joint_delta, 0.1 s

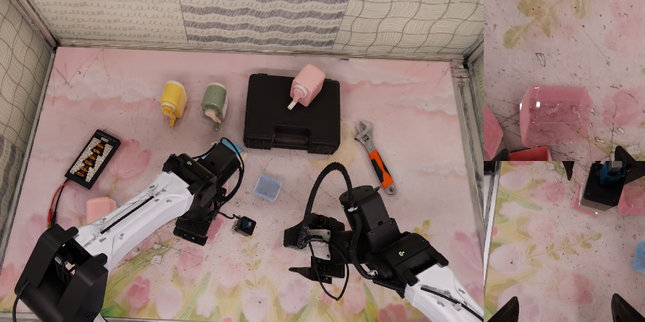R joints 30 69 45 -38 -36 -49, 187 -82 138, 3 69 -72, 100 -4 0, 75. L joints -37 105 75 -63 2 72, 250 112 66, -9 -1 -100, -95 31 8, 80. Camera 77 22 911, 35 1 -94, 5 -100 0

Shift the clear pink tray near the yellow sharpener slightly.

R500500500500500500501 L486467485529488518501
